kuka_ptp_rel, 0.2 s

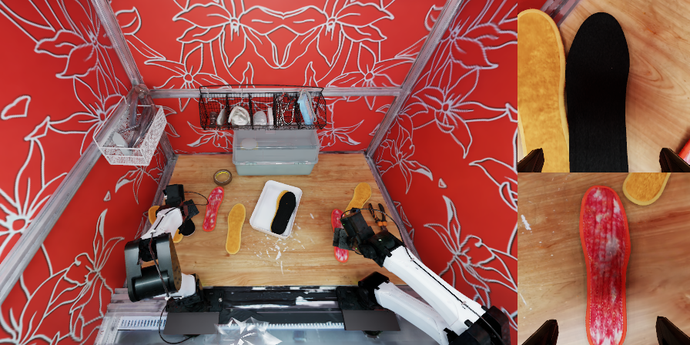R joints 27 48 32 -49 19 33, 194 -269 92, 49 -10 -86, -20 -98 1, 79. L joints 14 82 45 -24 -11 -19, 312 415 72, 41 30 -86, 58 -81 -1, 91. Camera -133 76 886, 64 0 -77, -1 -100 0

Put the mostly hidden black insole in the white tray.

R: GRIP(79.4)
L: PTP_REL {A1 0.11, A2 3.62, A3 -1.94, A4 5.47, A5 -0.53, A6 0.32}
L: GRIP(89.8)
